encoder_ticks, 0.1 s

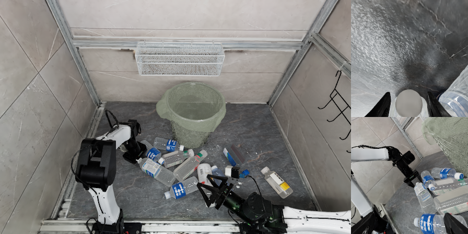R joints 78 39 9 27 28 39, 136 -46 208, 64 77 -5, 59 -53 -61, 92. L joints -5 107 70 -57 9 -63, 309 249 30, -10 -15 -98, 85 -52 -1, 47. Camera -115 74 874, 65 -1 -76, 0 -100 1
2940,2493,2155,2352,2363,2488,92,1987,3267,2845,1395,2147,1328,47

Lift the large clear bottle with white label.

2940,2493,2155,2352,2363,2488,92,1987,3267,2844,1395,2147,1328,5
